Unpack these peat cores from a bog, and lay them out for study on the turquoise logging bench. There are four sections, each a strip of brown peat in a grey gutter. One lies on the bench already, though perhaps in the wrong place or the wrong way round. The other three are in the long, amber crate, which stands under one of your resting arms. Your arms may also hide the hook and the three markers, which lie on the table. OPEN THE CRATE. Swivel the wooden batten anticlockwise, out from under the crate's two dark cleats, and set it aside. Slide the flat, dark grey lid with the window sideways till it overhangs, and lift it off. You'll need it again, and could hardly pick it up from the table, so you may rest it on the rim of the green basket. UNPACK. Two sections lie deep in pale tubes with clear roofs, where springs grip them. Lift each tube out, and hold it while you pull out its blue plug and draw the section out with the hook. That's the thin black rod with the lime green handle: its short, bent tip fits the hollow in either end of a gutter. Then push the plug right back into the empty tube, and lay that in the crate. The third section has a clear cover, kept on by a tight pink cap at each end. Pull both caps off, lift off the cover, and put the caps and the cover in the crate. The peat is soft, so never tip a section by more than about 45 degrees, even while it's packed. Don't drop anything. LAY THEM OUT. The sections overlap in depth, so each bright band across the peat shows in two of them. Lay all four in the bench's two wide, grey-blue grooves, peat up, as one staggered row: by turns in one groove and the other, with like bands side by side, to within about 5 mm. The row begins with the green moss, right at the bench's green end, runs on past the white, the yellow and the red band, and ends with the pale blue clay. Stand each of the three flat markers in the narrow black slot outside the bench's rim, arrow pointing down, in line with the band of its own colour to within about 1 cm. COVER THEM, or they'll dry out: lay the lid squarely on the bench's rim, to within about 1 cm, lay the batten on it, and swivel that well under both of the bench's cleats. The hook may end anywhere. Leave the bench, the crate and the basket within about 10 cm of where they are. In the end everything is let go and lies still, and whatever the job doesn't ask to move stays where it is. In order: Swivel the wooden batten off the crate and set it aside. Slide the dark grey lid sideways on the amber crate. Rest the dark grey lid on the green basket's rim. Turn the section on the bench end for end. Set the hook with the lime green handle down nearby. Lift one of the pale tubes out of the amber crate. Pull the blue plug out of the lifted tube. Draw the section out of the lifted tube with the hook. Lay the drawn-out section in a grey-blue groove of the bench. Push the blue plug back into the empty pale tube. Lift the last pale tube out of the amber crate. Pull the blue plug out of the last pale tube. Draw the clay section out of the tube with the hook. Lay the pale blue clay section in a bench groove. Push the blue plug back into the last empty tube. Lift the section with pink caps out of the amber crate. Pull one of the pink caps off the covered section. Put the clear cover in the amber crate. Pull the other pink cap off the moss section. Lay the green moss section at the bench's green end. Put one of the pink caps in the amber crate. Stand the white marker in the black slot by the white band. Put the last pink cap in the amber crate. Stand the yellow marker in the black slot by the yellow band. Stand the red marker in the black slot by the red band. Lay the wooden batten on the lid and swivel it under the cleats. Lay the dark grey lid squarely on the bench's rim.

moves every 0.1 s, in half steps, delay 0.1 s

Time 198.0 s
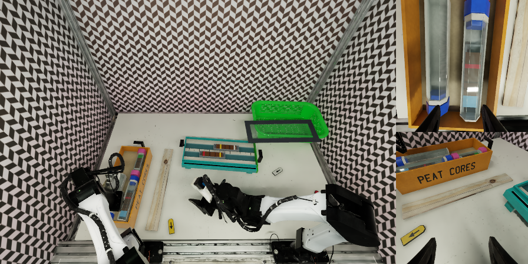C550 R497687329422545544548497588056 L424691320498595532600503496044

L518502492515512495500
L516506500511512496500
L512508503511510498500
L510514502509508498500
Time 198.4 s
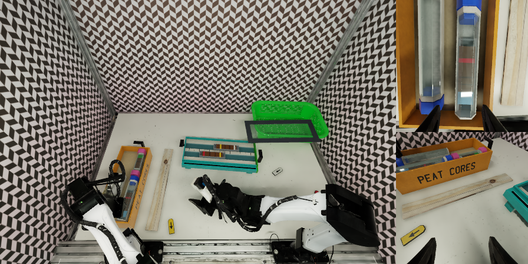C550 R497687329422545544548497588056 L426692317500593537600503494044

L505512505510506500500
L502508509512506503500
L500508508512506503500
L500502510512504503500
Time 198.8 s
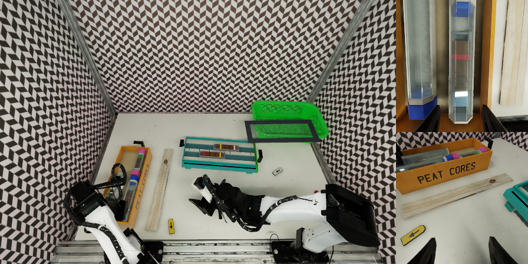C550 R497687329422545544548497588056 L428696316502593537600501493044

L498498510510504502500
L497494512510506502500
L497492512510506502500
L499494512510504502500
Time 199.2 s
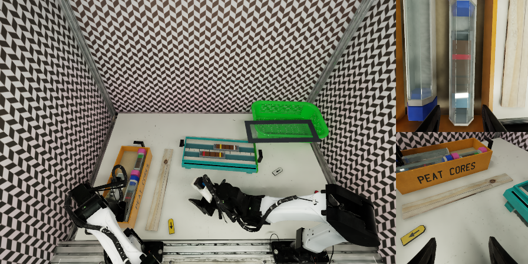C550 R497687329422545544548497588056 L427697316501592538600502493044

L500494510508504502500
L500494508508504502500
L501496506
L499496504
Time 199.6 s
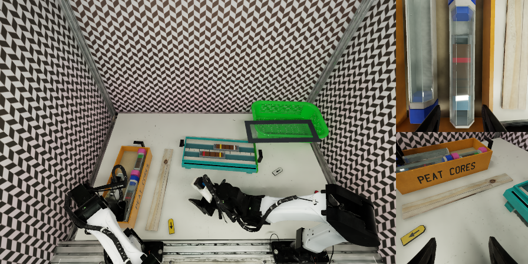C550 R497687329422545544548497588056 L427696317501591541600503491044

hold
hold
hold
L498516500
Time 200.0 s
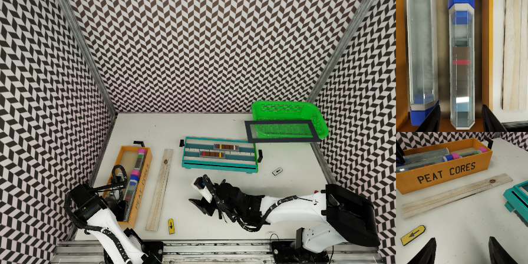C550 R497687329422545544548497588056 L427696318501591542599503491044

L498530500
L498540500
L496536501
L493528504
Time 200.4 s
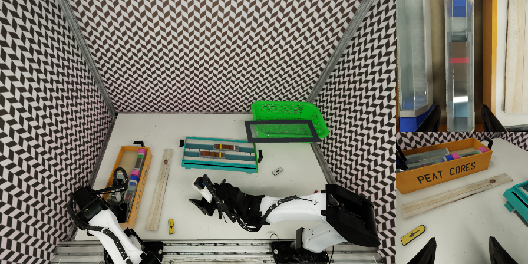C550 R497687329422545544548497588056 L428701317502591541600502491044

L492522506
L493518504
L495512505
L495512503
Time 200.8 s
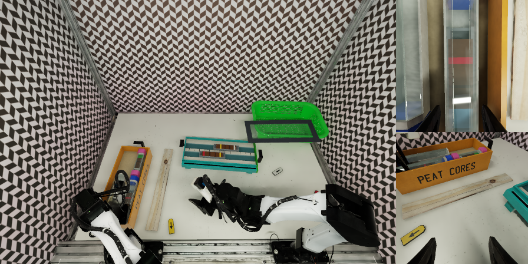C550 R497687329422545544548497588056 L427705317502591541600502491044

L497514503
L498516501
L498516501
L498510501
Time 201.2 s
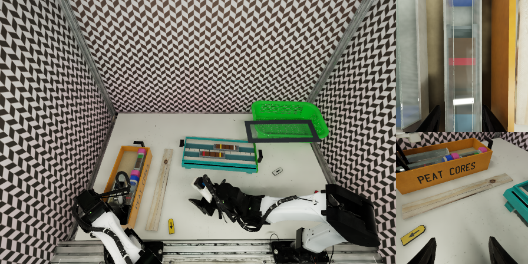C550 R497687329422545544548497588056 L427707318501591542600503491044

L500506500
L500506498
L500506498
L500506498
L500506498
L500504498
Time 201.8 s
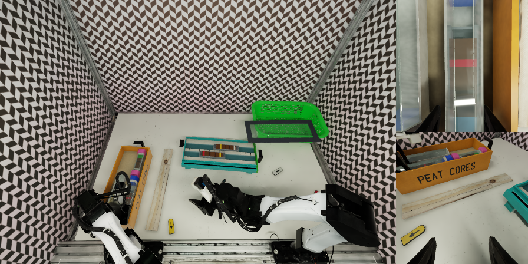C550 R497687329422545544548497588056 L427707318501590543599504490044

L500504498
L500504498
hold
hold
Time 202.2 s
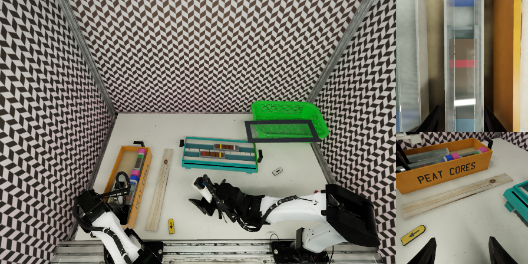C550 R497687329422545544548497588056 L427708318501590543599503490044

hold
L501502496496498499480
L501502496496498499480
L501502496496498499488
L501502496496498499489
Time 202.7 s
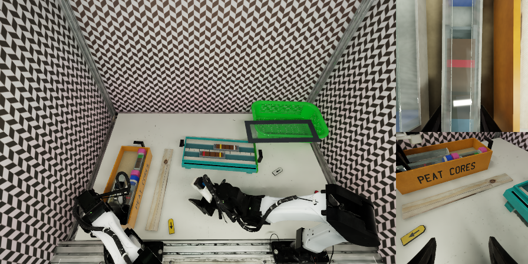C550 R497687329422545544548497588056 L427708318501590543599503490037

L501502496496498499489
R513492499500498500500 L499490496
R526484496498494500500 L499478496
R553478492498490500500 L501462496
R575482489499484496500 L499446498
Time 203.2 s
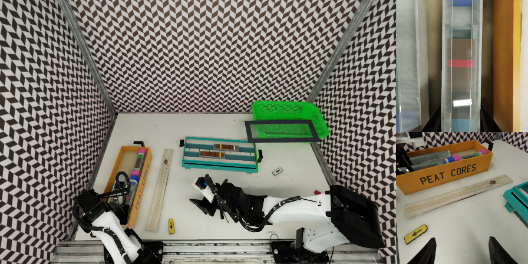C550 R499684328421543543547498588056 L427707318502591542599503490037

R564498490499486494500 L498446500
R565516484498482491500 L494444507
R571532480496478489500 L496444509505500503490
R587540477497478487500 L496440509505500503490
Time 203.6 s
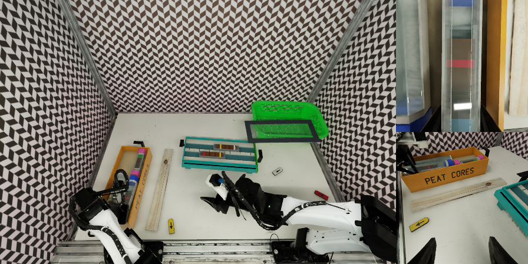C550 R509680328418541539543499590056 L427703316502592539600501491037

R563528478498480491500 L496448509505500503490
R557534476498478491500 L500452510505504503490
R560548479496474491500 L502454511506510501490
R576562481494474490500 L504450511505514503490
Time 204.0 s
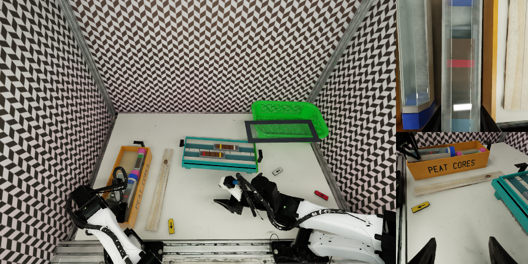C550 R521683327416542534537498593056 L428699316503592539600501491037

R553546477496476493500 L504454511507514504490
R516542475497476495500 L513436515509526504490
R488542483497478495500 L524418520509540504490
R486536489497484497500 L537402527511552505490
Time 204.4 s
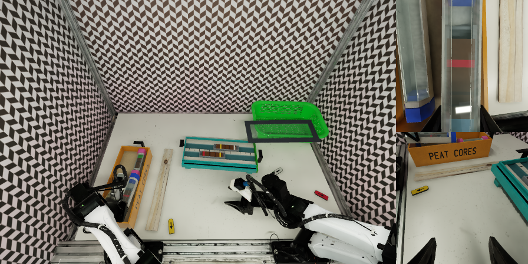C550 R529689327415545528531498595056 L429695316506593537599500484037

R491518494500490500500 L549402528512558503490
R495500495503492503500 L564412525511558498490
R495494497505494503500 L573418523509556496490
R497498497 L578426525510554494490
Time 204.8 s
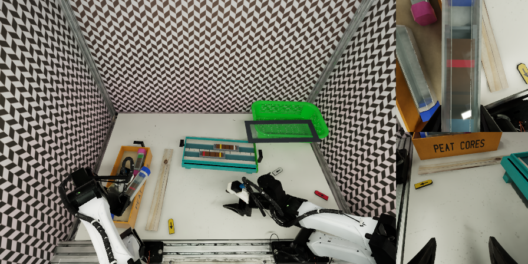C550 R528693326415547523526500596056 L435683320514593534590503457037

L580432525510552494490
L582442525510550494490
R501504496 L584446528510548494490
R500504498 L583456530510546494490
